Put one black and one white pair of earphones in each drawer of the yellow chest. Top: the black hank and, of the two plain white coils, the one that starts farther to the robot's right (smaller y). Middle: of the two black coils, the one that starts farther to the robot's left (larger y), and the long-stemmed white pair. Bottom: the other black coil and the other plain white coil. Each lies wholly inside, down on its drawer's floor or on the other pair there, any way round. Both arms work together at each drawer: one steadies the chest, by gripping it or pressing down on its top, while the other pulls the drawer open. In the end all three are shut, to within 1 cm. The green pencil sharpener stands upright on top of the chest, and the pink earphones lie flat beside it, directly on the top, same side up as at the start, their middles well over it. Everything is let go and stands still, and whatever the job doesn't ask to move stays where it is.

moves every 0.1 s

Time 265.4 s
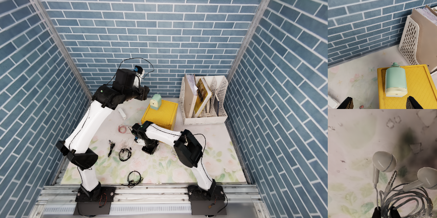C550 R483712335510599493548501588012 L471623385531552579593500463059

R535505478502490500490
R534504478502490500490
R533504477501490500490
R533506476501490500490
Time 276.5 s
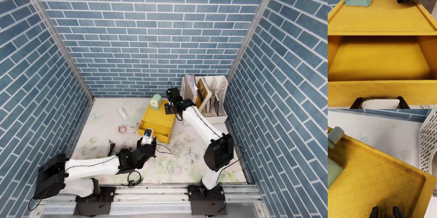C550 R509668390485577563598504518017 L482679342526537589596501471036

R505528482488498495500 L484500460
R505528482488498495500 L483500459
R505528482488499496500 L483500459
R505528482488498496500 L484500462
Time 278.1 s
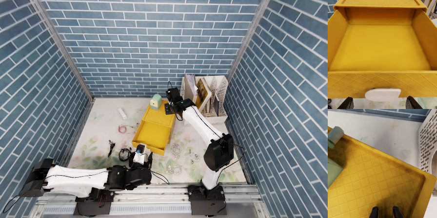C550 R509668390486577562598504518017 L476680321527539588596499471058

R502490494495499497500 L490500481497499501500
R509481489496497498520 L477505487492496503493
R517471483499496499520 L464513493487494504493
R518472483500496499511 L465515496486495505500
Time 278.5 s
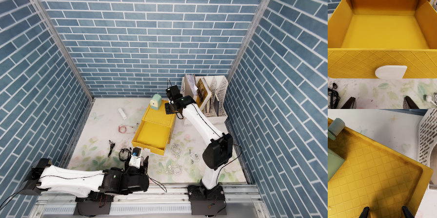C550 R510666388487581557598502520035 L472680317526545586596498472052

R525476475501496500522 L464519496485496505495
R530478470503496501522 L462524497484496506495
R535484464504495501512 L457528499482496507500
R525486473504496501500 L464526499486498507500
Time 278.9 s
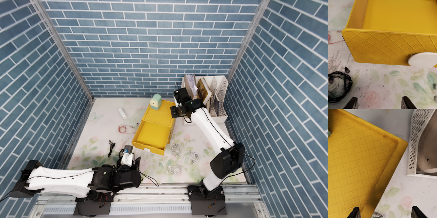C550 R520663378487582556598502521057 L460683316522558579597494477048

R519493475504495501520 L465528500485499508495
R517501475504495501520 L464529501484499508495
R521509468503495501510 L458531503482499509500
R516499478505496502500 L469526499486502508500
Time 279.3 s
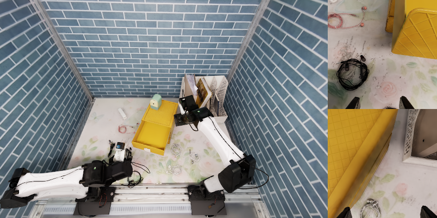C550 R527668367486583553597501523076 L448688318517568571598493484043

R510500481507495503514 L471526499485503508500
R505507481508495503514 L470528502484504508500
R506518474506495502507 L463529506482502508500
R504509483506496502500 L475525501485505507500
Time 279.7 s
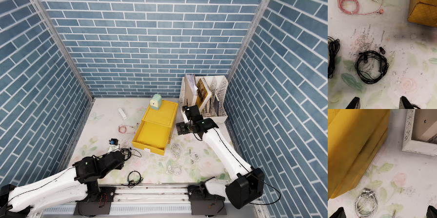C550 R531675359485583554597501525089 L437692321510578562599494491043

R499508487508496503500 L480524502485508506500
R495513488508496503500 L479525505483508505500
R494523482506495503500 L472528510482505505500
R494513488506496503500 L484523506485508503500
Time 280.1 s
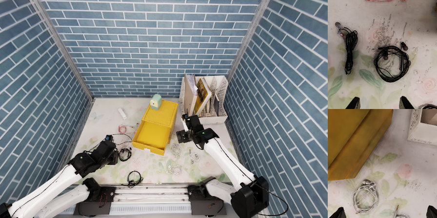C550 R531683352484583554596501528089 L427696324505585552600497496043

R492512491507497504500 L489522507485510502500
R489515492508497504500 L487522512486508501500
R488524487507498504500 L481522518485505501500
R491515493506499504500 L489514517490506499500
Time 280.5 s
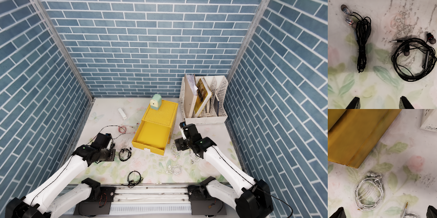C550 R529694345481583552594501533089 L419705326500595532600501497043

R491514497507500504500 L492509520492506498500
R489514498508500504500 L492509522492505497500
R488521494507500504500 L488511523491502498500
R490516496507500504500 L490511519492502499500
